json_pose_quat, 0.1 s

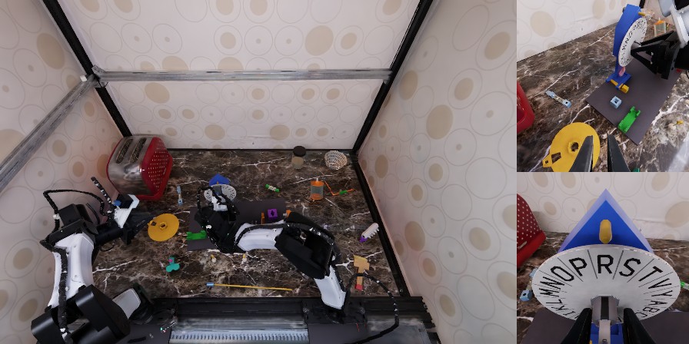R 346 78 151, 95 10 -29, 11 -99 0, 29. L 241 304 207, 65 -61 -46, -68 -73 0, 14. Camera -127 -56 885, 64 -1 -77, -1 -100 0
{"right": {"position": [0.346, 0.078, 0.151], "rotation": [0.031, -0.803, -0.043, -0.593], "gripper": 0.029}, "left": {"position": [0.241, 0.304, 0.207], "rotation": [0.192, 0.795, -0.310, 0.485], "gripper": 0.014}}

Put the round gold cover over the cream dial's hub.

{"right": {"position": [0.338, 0.077, 0.159], "rotation": [0.036, -0.801, -0.039, -0.596]}, "left": {"position": [0.242, 0.304, 0.207], "rotation": [0.191, 0.795, -0.311, 0.485]}}
